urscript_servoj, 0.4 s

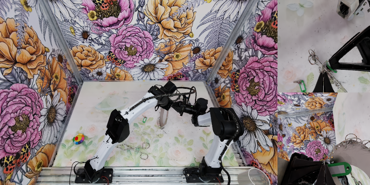R joints -2 111 41 67 -72 96, 382 -156 151, 34 94 -3, -13 2 -99, 1. L joints -49 133 133 -60 -3 -8, 374 -117 159, 37 -32 -87, -65 -76 0, 2. Camera -138 58 886, 65 0 -76, 0 -100 0
servoj([-0.0338, 1.9338, 0.7073, 1.1702, -1.2528, 1.6677]) # right
rq_move(251) # right
servoj([-0.8616, 2.3290, 2.3135, -1.0482, -0.0596, -0.1464]) # left
rq_move(249) # left

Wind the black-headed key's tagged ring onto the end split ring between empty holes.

servoj([-0.0343, 1.9878, 0.7058, 1.2884, -1.2555, 1.7725]) # right
rq_move(255) # right
servoj([-0.8627, 2.3245, 2.3052, -1.0446, -0.0602, -0.1473]) # left
rq_move(255) # left
